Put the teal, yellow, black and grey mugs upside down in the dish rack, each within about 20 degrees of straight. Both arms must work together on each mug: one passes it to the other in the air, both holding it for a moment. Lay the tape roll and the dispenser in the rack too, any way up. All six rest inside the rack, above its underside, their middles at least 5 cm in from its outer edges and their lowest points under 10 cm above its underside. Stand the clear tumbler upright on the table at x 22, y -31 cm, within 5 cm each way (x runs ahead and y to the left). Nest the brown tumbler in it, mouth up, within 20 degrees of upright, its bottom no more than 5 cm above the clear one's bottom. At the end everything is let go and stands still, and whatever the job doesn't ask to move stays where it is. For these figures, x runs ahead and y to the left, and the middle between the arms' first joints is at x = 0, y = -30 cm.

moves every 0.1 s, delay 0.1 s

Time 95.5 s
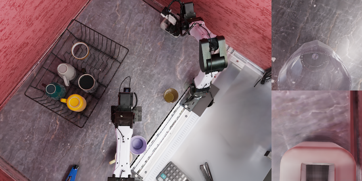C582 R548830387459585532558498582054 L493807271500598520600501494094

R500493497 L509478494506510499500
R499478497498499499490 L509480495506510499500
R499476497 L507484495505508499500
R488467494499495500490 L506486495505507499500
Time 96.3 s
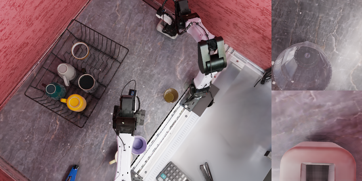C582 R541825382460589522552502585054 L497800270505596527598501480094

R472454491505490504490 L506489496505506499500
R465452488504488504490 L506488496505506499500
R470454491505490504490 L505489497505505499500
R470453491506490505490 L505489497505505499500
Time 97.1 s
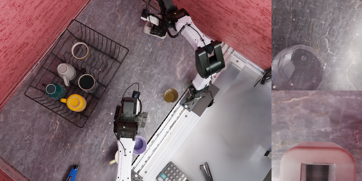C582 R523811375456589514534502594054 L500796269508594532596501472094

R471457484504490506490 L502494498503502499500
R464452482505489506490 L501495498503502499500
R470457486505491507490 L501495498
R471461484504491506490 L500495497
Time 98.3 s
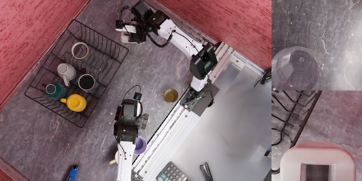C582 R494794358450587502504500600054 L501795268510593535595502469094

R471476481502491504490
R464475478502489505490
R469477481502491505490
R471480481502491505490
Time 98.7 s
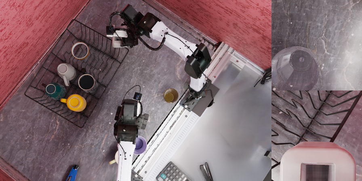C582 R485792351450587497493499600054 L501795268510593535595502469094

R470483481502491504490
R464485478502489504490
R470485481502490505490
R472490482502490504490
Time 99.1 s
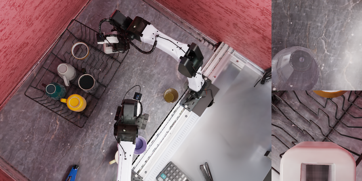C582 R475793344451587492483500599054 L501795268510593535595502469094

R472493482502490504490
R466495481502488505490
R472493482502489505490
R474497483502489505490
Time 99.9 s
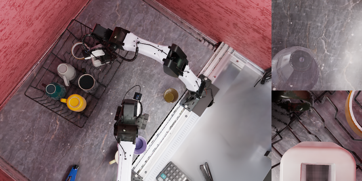C582 R460804333458589483466502594054 L501795268510593535595502469094

R485495495502494507490
R489492499501495508490
R491493500501496508490
R493496499500496506490
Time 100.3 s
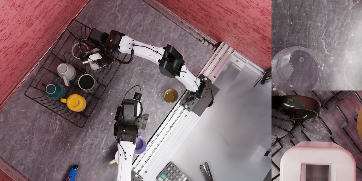C582 R457808331458589482462501592054 L501795268510593535595502469094

R494497499500497506490
R495499498500497505490
R496502497500497504490
R499504497500497502490
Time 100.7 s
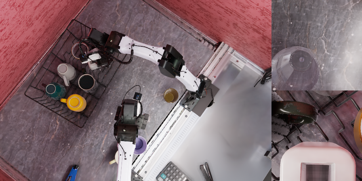C582 R455808331455587482461499592054 L501795268510593535595502469094

R500504497499497501490
R502504496499497500490
R502504496499497500490
R502504496499497500490
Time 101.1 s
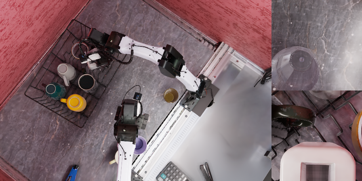C582 R454808331453587483461498592054 L501795268510593535595502469094

R503504496499497500490
R503504496499497500490
R503504496
R503504496
R503504496
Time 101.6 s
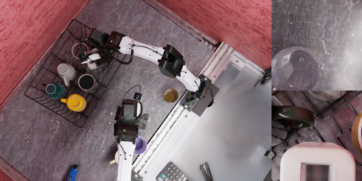C582 R454808331453586483460497592054 L501795268510593535595502469094

R504505496499498498522 L505501504
R504505496499498498522 L511501507499499500500
R504505496499498498519 L507508500496497497500
R502500498 L502512492494494495500
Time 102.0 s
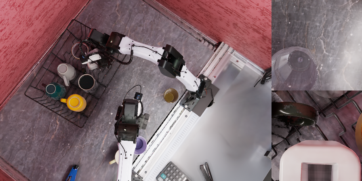C582 R455810331454587482460498591074 L502796268510594533595501469094

R504484500 L506513493493493494500
R507471502 L514515496492492493500
R509456504 L523509507495494495500
R510445507500500503500 L529506514496497497500
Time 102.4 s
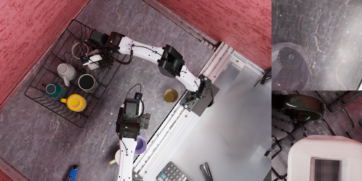C582 R456809330457588481458500591074 L504800267512595528597495475094

R511449506 L529499517
R521453509499505501500 L529494520502499500500
R530455511499509500500 L528493519
R529459509499509500500 L523495516502499502500
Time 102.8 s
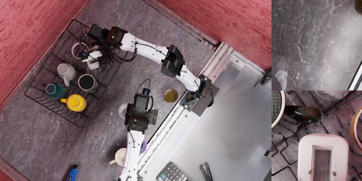C582 R458799331457588480458500591074 L514802272514596526596493474094

R535458510500514502500 L524497516502499503500
R542465511500519503500 L525497516502499504500
R537473511500518502500 L521496515502499503500
R534472516503521505500 L523497514502499503500
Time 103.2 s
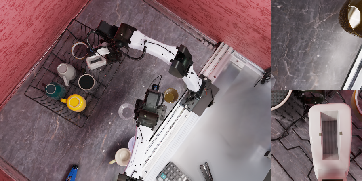C582 R470793332458589482468504595074 L524802276514595527596494472094

R532473518504522507500 L523498513503499503500
R532478516504521506500 L521497513503498503500
R533474518505522508500 L526498512503499503500
R533473519506523509500 L527498513504499503500
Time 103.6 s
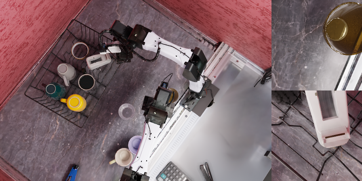C582 R481791333456589489484505599074 L532802280513595529595496470094

R531477516505521508500 L523498512504499503500
R530478516505521509500 L523500510504499503500
R527480516506520510500 L521500511504499503500
R528484515505519509500 L521499512504499503500
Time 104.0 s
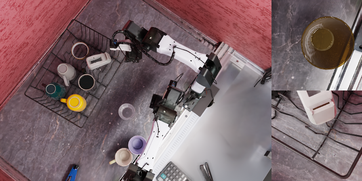C582 R493789335453588498502503600074 L541803282512594531595498469094

R520482515506516508500 L517499511504499503500
R514482515506514508500 L509502509503498502500
R512485513505512508500 L502504508502498502500
R513487512505512507500 L500505509503498502500
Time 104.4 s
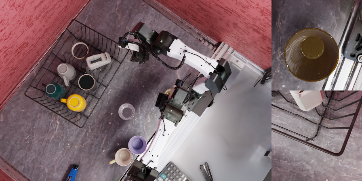C582 R500788336450587505513502599074 L546805283511594532595500468094

R511486512505511507500 L500506509503498501500
R508484512505510507500 L500507509502498501500
R508485512505509507500 L499509507
R508486512505509507500 L499510507
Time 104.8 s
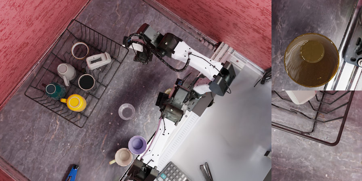C582 R504789337449586509520501598074 L547806285512594533595500468094

R509486511505509507500 L499511507
R506484510505508506500 L499509505
R502484510505507506500 L498508504
R500484511505506505500 L498506504
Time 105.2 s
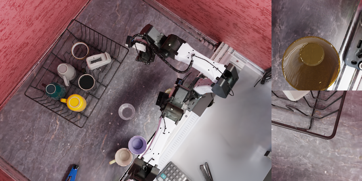C582 R506789337449585511524501597074 L547807285512594533595500468094

R500485510505505505500 L498505504
R500485509505504505500 L498504503
R500485509505504505500 L498504503
R500487508504504505500 L498504503
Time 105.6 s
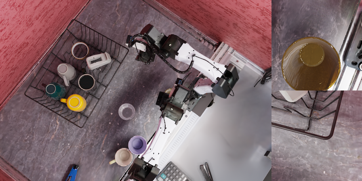C582 R506788337448585513525500597074 L547808286512594534595500468094

R499490507503503504500 L498502502
R499495504502502502500
R499499502
hold
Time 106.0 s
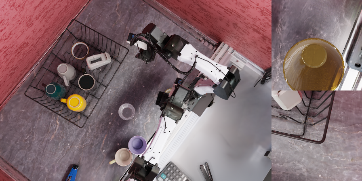C582 R506786339446582518528498596074 L547809286510594534595501469094

hold
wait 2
L501511508
L501523516
L502532518
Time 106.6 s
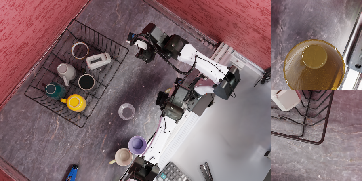C582 R506785340446582518529498596074 L547810287510593534595501469094

L502534517
L502524514
L502515511
L501508507
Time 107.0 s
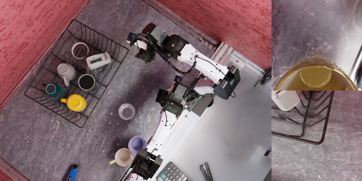C582 R506785340446582518529498596074 L548820291509594533595501470094

L500505504
L499504502
L498503501
L498504500
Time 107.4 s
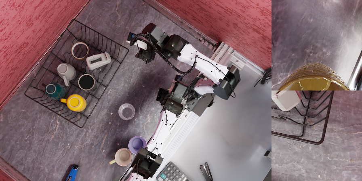C582 R506785340446582518529498596074 L548821292510593535595501470094

L498504500
L498504500499501501460
L499503500499501500460
L500502499500501500460
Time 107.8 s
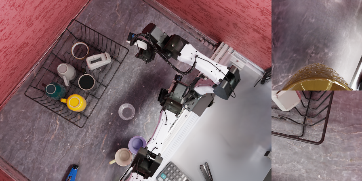C582 R506785340446582518529498596074 L548821293510593535595501470074

L500501499500501500460
L500501499500501500460
L500501499500500500460
hold
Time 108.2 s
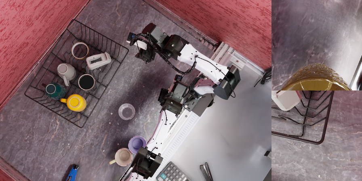C582 R506785340446582518529498596074 L548821293510593535595502469072

hold
L499488499
L499474498
L484461493499497500490
L469449489499495500490
L457442483500494499490
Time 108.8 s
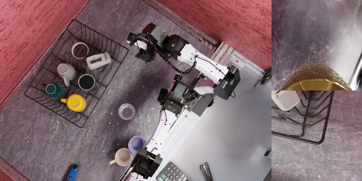C582 R506785340446582518529498596074 L546819292508594533595502470072

L452430480503493498490
L469439482505496497490
L472444479505497497490
L469451477503496497490
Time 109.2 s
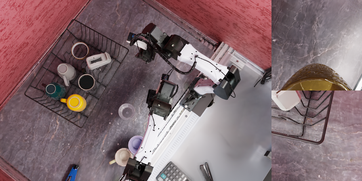C582 R506785340446582518529498596074 L531804289506594535598502478072

L460453472502495498490
L450447472505494497490
L451452473505494498490
L457461474504495499490
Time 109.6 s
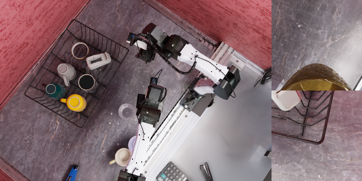C582 R506785340446582518529498596074 L518794283505593536599501485072

L465471477503497499490
L466484476500497500490
L468488476499497500490
L471488478500497500490
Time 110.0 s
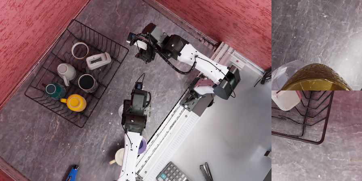C582 R506785340446582518529498596074 L504790278502593537600501491072

L478486482501498500490
L486491486
L493495489
L497497491502500499490
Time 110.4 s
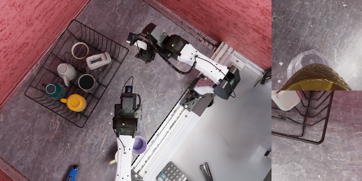C582 R506785340446582518529498596074 L495791273499594533600502495072

L498494496504500499490
L498490499506500499490
L498490499506500499490
L498489499506500499490
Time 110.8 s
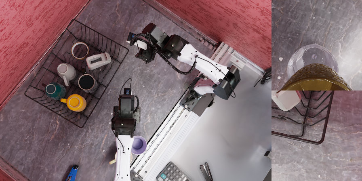C582 R506785340446582518529498596074 L494796271499595531600502495072

L499489500506500499490
L500488500506500499490
L501486500506500499490
L501483501506500499490
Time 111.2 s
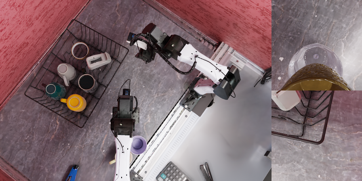C582 R506785340446582518529498596074 L493798271499595530600502495072

L501482501506500499490
L502482500506500499490
L502482500506500499490
L502484500505500499490
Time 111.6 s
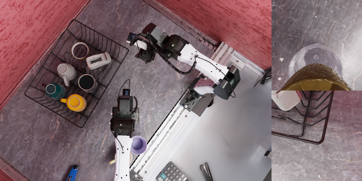C582 R506785340446582518529498596074 L493797271499595532600502495072

L501489501503500500490
L501496502
L501499502
L501499502
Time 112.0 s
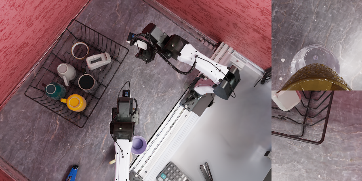C582 R506785340446582518529498596074 L493794271500594535600502495072

L501499502
hold
hold
hold
L500502499
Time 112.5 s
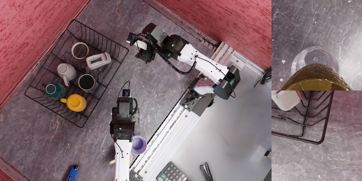C582 R506785340446582518529498596074 L493793271500593536600502495072

L500502500
L500502500
L500503499
L500503499
L500502499
L500502499
hold
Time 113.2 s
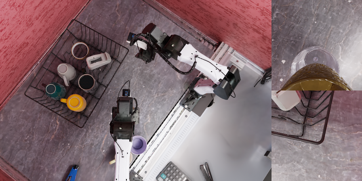C582 R506785340446582518529498596074 L493793271500593536600502495072

hold
hold
L499515503
L498529507
L498530507
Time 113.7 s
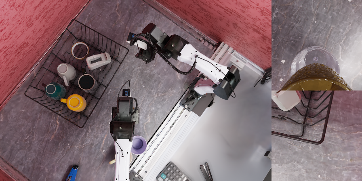C582 R506785340446582518529498596074 L493794271500594535600502495072

L499536507
L499537508
L499529506504500500490
L499524507504500500490
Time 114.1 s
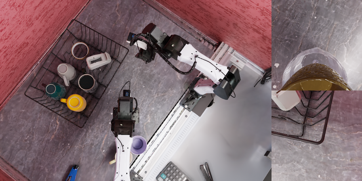C582 R506785340446582518529498596074 L493806271500595532600502495072

L499518508504500500490
L499516506503500500490
L499515504
L499511503
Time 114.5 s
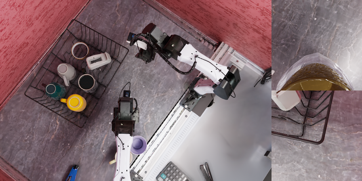C582 R506785340446582518529498596074 L493811272500594534600502495072

L499507502
L499505501
L499505500
L499505500501500500523
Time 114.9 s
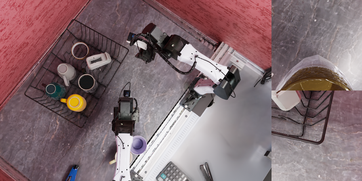C582 R506785340446582518529498596074 L493812273500594535600502495072

L499506500501500500523
L499492499501500500520
L499477497
L498459495
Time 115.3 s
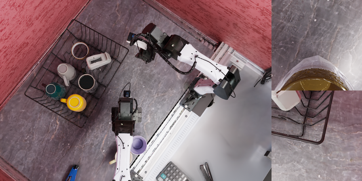C582 R506785340446582518529498596074 L493813273500594535600502495094

L498443493
L499443491
L499451486
L498471484497500500500
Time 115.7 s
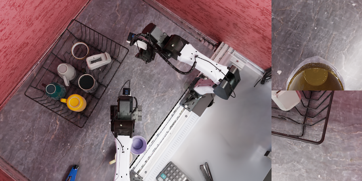C582 R506785340446582518529498596074 L493799274500592538600502495094

L498485485496500500500
L499491488497500500500
L499491492
L499490494
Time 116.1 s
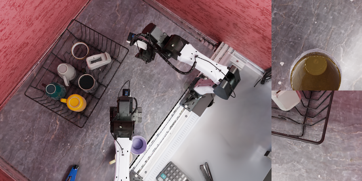C582 R506785340446582518529498596074 L493796272500594535600502495094

L499490497
L499491498
L500494499
L500498500
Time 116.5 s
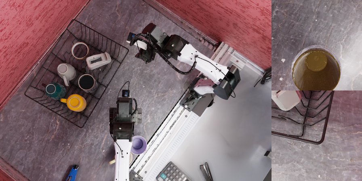C582 R506785340446582518529498596074 L493794271500594535600502496094

hold
hold
hold
hold
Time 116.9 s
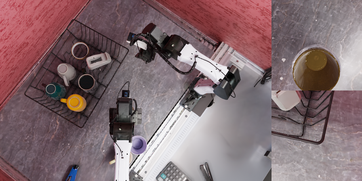C582 R506785340446582518529498596074 L493793270500593536600502496094

hold
hold
hold
hold
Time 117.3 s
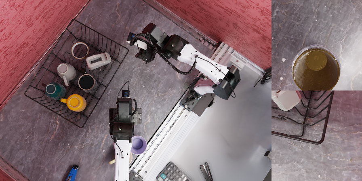C582 R506785340446582518529498596074 L493793270500593536600502496094

hold
hold
hold
hold
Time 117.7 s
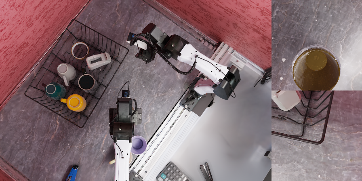C582 R506785340446582518529498596074 L493793270500593536600502496094

done
